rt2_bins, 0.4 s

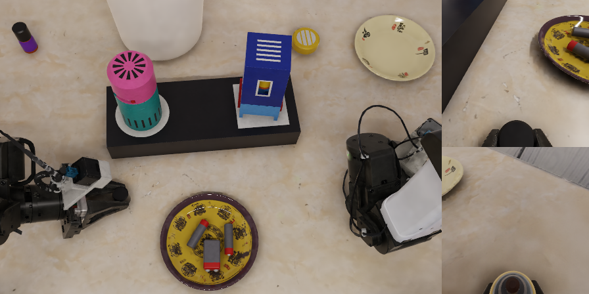R 326 -346 12, 65 -64 -41, -70 -71 1, 27. L 246 150 17, 23 -87 -43, -96 -27 2, 25. Camera 3 -2 745, 41 -2 -91, -1 -100 2

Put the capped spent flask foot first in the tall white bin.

0 127 129 148 127 130 130 255 128 127 149 128 128 127 255
